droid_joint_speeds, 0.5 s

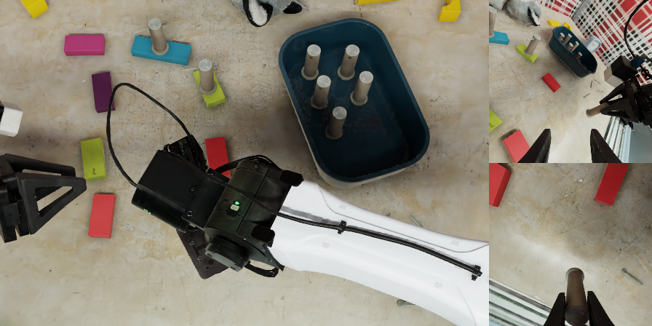R joints 64 104 83 -58 8 33, 189 28 110, 19 11 -97, 49 -87 0, 20. L joints 16 67 35 -38 69 27, 242 209 162, 38 -86 -35, -60 -51 62, 37. Camera -2 0 853, 36 0 -93, 0 -100 0

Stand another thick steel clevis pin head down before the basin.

[0.06, 0.11, -0.17, 0.23, 0.03, 0.05, 1.00, 0.02, -0.03, -0.01, -0.02, 0.00, 0.01, 0.58]
